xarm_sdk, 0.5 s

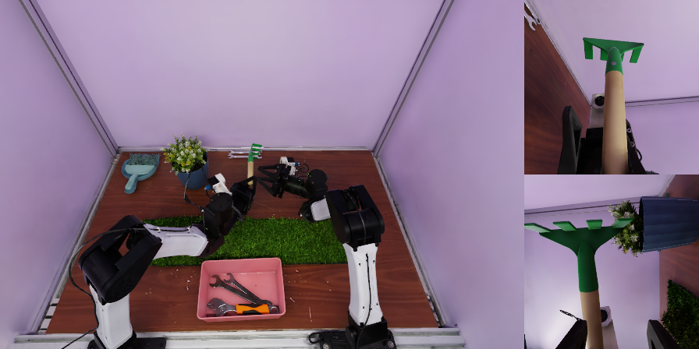R 475 -63 165, 35 93 9, -5 11 -99, 45. L 424 -34 190, 87 -48 -5, -3 -15 99, 16. Camera -108 -41 859, 64 -3 -76, -3 -100 1
right.set_servo_cartesian([475.4, -62.5, 164.9, -84.9, 5.0, -20.3])
right.set_gripper_position(414)
left.set_servo_cartesian([424.4, -33.6, 190.4, 92.7, -8.5, 60.6])
left.set_gripper_position(145)

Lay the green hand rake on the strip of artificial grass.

right.set_servo_cartesian([478.1, -109.1, 176.8, -92.2, -11.2, -15.8])
right.set_gripper_position(420)
left.set_servo_cartesian([460.0, -26.8, 164.4, 103.2, -25.0, 57.8])
left.set_gripper_position(0)
